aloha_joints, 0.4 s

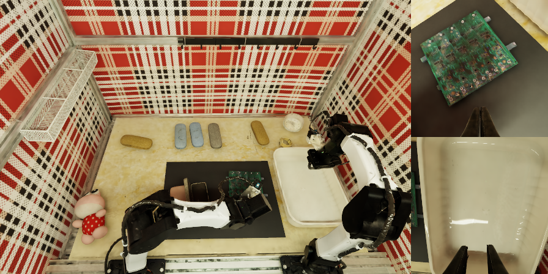R joints -13 92 86 -74 -2 -17, 314 -361 174, 16 2 -99, 9 -100 0, 20. L joints -72 106 69 -21 -28 -27, 208 -94 80, 57 -31 -76, -58 -81 -11, 3. Camera -128 80 895, 64 -3 -77, -2 -100 1
[-1.256, 1.858, 1.198, -0.360, -0.487, -0.465, 0.04, -0.218, 1.612, 1.493, -1.299, -0.043, -0.305, 0.21]

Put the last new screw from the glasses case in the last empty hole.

[-1.149, 1.959, 1.510, -0.766, -0.206, -0.168, 0.00, -0.218, 1.612, 1.493, -1.299, -0.043, -0.305, 0.22]
